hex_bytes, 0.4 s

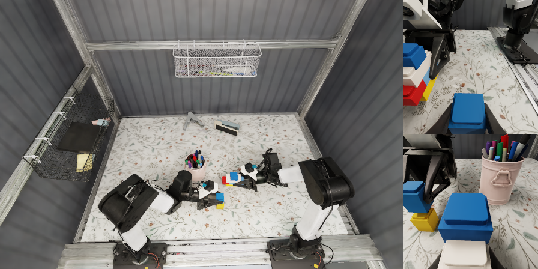R 144 826 402, -96 27 -2, -1 2 100, 31. L 64 810 316, 96 28 -2, -1 -2 -100, 31. Camera 889, -1 77 63, 100 1 0

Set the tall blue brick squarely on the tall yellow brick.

802804800800800800CF47B682E83F7DF7F4844CCB
